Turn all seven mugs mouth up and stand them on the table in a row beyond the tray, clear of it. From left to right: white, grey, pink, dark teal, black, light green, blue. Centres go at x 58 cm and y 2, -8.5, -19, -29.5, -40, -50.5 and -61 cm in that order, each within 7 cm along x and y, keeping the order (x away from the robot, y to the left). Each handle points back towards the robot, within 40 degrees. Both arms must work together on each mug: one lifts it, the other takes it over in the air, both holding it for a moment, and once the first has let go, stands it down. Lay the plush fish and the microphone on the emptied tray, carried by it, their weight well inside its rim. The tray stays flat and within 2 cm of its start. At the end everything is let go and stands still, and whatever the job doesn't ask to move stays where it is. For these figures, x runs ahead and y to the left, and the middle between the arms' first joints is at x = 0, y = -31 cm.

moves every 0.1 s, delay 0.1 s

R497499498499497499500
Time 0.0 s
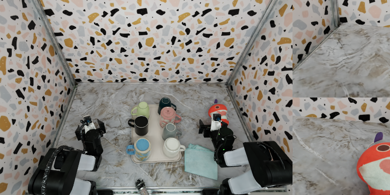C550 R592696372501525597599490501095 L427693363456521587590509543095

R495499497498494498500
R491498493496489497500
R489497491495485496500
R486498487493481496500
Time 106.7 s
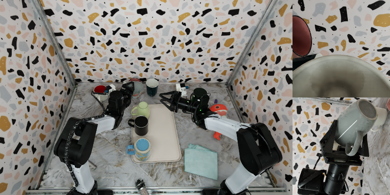C550 R521659382410509543515598510048 L481671409531517594530405507080

R504503494 L477490511496509528490
R504503495 L477492510496509529490
R503503497 L478494510496509529490
R501503498 L478498510495509529490
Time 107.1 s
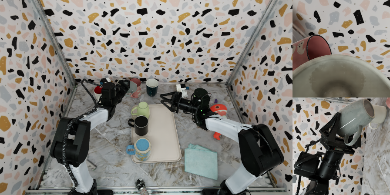C550 R522660380410510542515598509048 L472671413531531590554417510080

L478503512494508529490
L478511513492508529490
L479520513491508530490
L480526512489507530490
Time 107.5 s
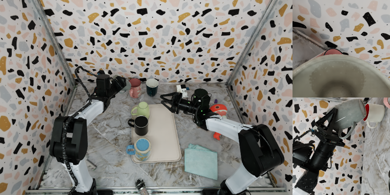C550 R522660380410510542515598508048 L465671418527542586575434509080

L481527511489507530490
L482526513490506530490
L482526514491506530490
L484528514491505530490
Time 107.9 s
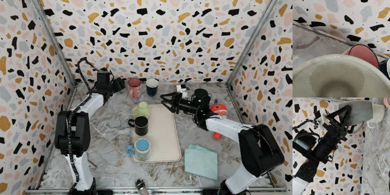C550 R522660380410510542515598508048 L461679422521557580590457507080

L485530514491505531490
L488532514491504529490
L490532514491503528490
L494532514492503524490
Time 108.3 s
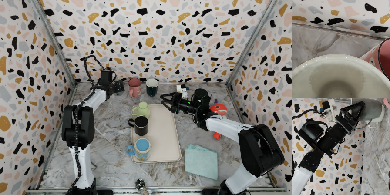C550 R522660380410510542515598508048 L457690428509566574598482505080

L497531514493503521490
L496521509495502515490
L494518509497500511490
L494513509498499507490
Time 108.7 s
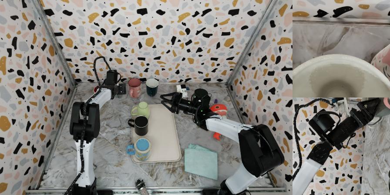C550 R522660380410510542515598508048 L457700431503571570600496501080

L495511512500499505490
L496508511500499504490
L496507508501498503490
L495504507502498503490
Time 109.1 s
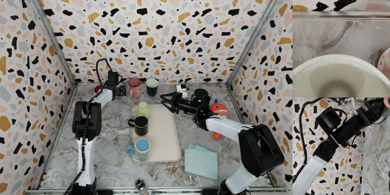C550 R522660380410510542515598508048 L457705432502573569600498500080

L495503507502498503490
L495504506502498503490
L495509504501498503490
L495512502500498503490
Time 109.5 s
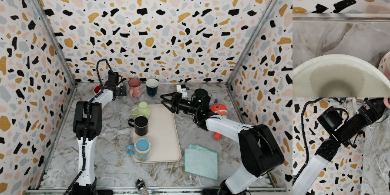C550 R522660380410510542515598508048 L457705434502571570600497500080

L495512501499498503490
L495512500499498503490
L494512499498498503490
L494510498498498503490
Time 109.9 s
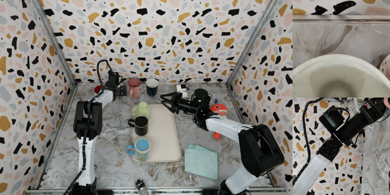C550 R522660380410510542515598508048 L458706435502570571600497500080

L494509498498498503490
L495509498498498503490
L495509498498498503490
L495509498498498503490
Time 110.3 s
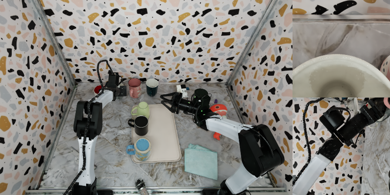C550 R522660380410510542515598508048 L457706435501570571600498501080

L496507498498499502490
L498505498
L498505498
L499505498
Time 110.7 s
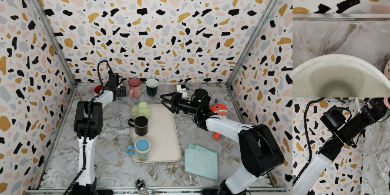C550 R522660380410510542515598509048 L457707435500570571600499501080

L499505498
L499505498
L499504498
L499504498
L500504498
L500504498
L500504498
L499504498
L499504498
L499504498
L500504498
L500504498
L499504498
L499503498
L499503498499500501516
L500503498499500501516
L499503498499500501515
L502499499
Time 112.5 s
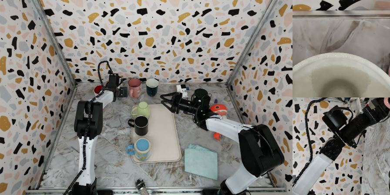C550 R522660380410510542515598509048 L455710434497572569600502502094

L503492501
L503492502502500498500
L503492502502500498500
L503492502502500498500
L503484495502500498500
L503476489
L503467481
L503455479503501498500
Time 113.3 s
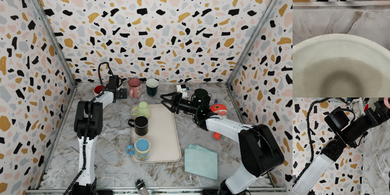C550 R522660380410510542515598509048 L455710431497574568600502502094

L505452478504504498500
L507457477503508498500
L509470474501514499500
L510479472499519500500
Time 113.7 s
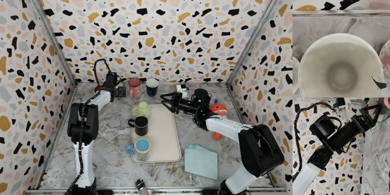C550 R522660380410510542515598509048 L456697425501571570600501498094

L511484472499523500500
L511484472500526500500
L511484473501528500494
L513484472501530500494
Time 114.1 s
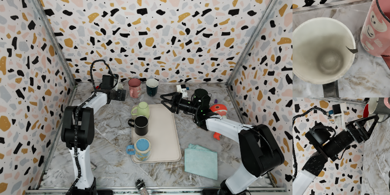C550 R522660380410510542515598509048 L458695418514573567598500479093

L515486471501532500492
L517488470501533500495
L517491468501533499492
L518492467501533499494
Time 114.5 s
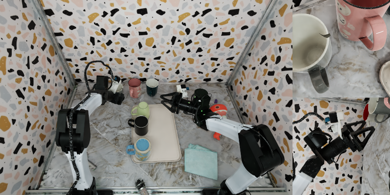C550 R522660380410510542515598509048 L461693410533573560587501451082

L518493465501533499491
L518493465501533499494
L518493464500533498492
L518492464500533498495
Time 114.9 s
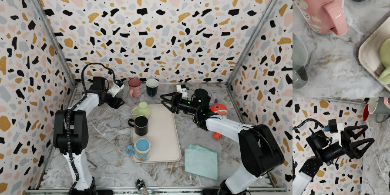C550 R522660380410510542515598509048 L465694402549574547569501428072

L517490465501533497492
L517488468501533497494
L517491468500533496500
L517497467499532496500
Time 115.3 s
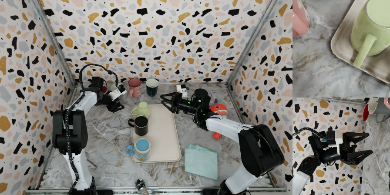C550 R522660380410510542515598509048 L468691395560573533545503411064

L516503465496532496500
L515506463495532496500
L515503465495532496500
L514501465495531496500
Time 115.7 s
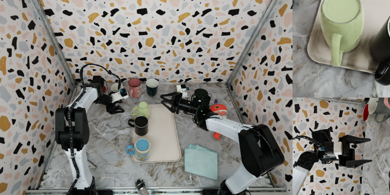C550 R522660380410510542515598509048 L471692388565574514517503402064

L512499470495523495500
L512498471494521495500
L512498472494519495500
L513497475494518495500
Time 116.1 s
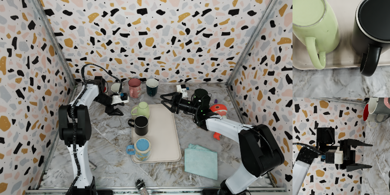C550 R522660380410510542515598509048 L472692384566575501496505400064

L511499476493515495500
L510498477492514495500
L510499478492514495500
L510498478492514496500
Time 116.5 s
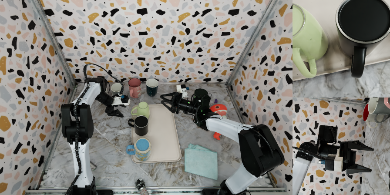C550 R522660380410510542515598509048 L473692382566575492482505402064

L509499478492512496500
L507498480492508496500
L505498483492504497500
L504499486492502497500
